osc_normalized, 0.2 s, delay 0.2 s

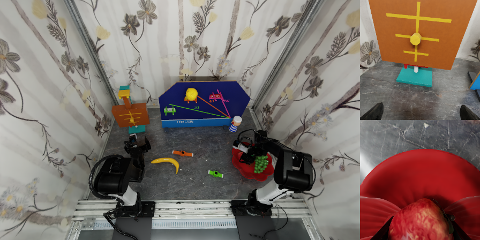R 280 -339 28, 14 20 -97, 80 -60 -1, 60. L 360 332 117, 96 24 -17, 25 -97 7, 95. Camera -119 86 912, 63 -2 -78, -1 -100 1

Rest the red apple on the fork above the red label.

[-0.003, 0.002, 0.135, 0.006, -0.008, -0.009, 0.61, 0.000, 0.000, 0.000, 0.000, 0.000, 0.000, -1.00]
